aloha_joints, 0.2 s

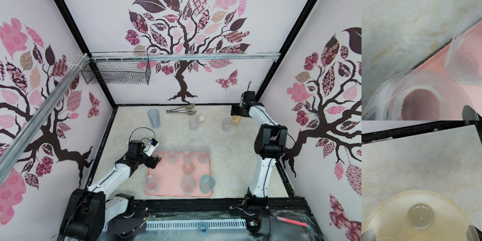R joints -6 125 106 -35 2 2, 557 -374 119, 57 -10 -82, -17 -99 0, 89. L joints -13 67 26 -9 20 21, 273 193 76, 52 -45 -72, -64 -76 1, 82. Camera -115 40 887, 62 -1 -78, -2 -100 -1
[-0.232, 1.172, 0.456, -0.159, 0.355, 0.369, 0.91, -0.107, 2.189, 1.845, -0.615, 0.041, 0.039, 0.99]

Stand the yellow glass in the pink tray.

[-0.231, 1.197, 0.445, -0.081, 0.358, 0.357, 0.86, -0.106, 2.191, 1.850, -0.592, 0.041, 0.030, 1.00]
